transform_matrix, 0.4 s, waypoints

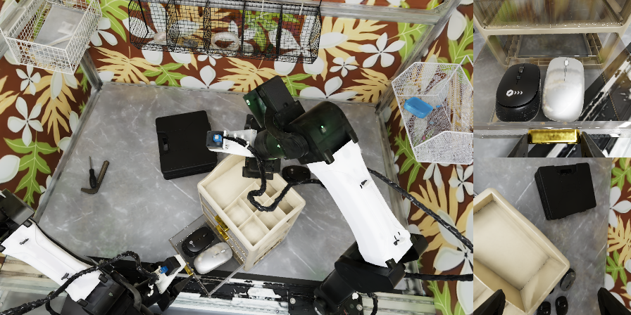R 254 -57 350, 37 36 -85, 91 2 41, 80. L 39 85 66, 61 -62 -50, -71 -70 0, 48. Camera -91 -46 887, 52 2 -86, 9 -100 3
right matrix: -0.167 0.912 0.374 0.254 0.932 0.023 0.361 -0.057 0.320 0.409 -0.854 0.350; gripper: 0.080
left matrix: 0.353 -0.713 0.606 0.039 -0.360 -0.701 -0.615 0.085 0.864 -0.001 -0.504 0.066; gripper: 0.048

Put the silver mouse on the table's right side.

right matrix: -0.168 0.912 0.375 0.254 0.932 0.023 0.361 -0.057 0.321 0.410 -0.854 0.350
left matrix: 0.355 -0.712 0.605 0.039 -0.370 -0.702 -0.609 0.087 0.858 -0.008 -0.513 0.064; gripper: 0.066
